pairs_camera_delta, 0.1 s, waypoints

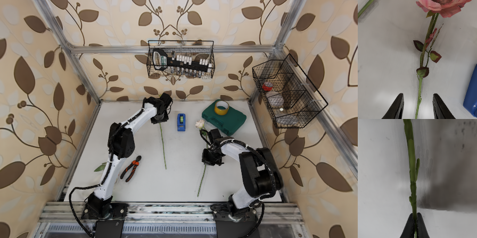R 150 243 918, -27 56 78, 94 33 9, 2. L -124 7 1034, -12 29 95, 96 -22 18, 36. Camera 899, -2 -62 -78

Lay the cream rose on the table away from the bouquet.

R: position x=-8 y=-2 z=-1 rotation rx=+0.6 ry=-2.6 rz=+0.4 grip=-2 | L: position x=+0 y=-1 z=+0 rotation rx=+0.2 ry=+0.7 rz=-0.4 grip=-1
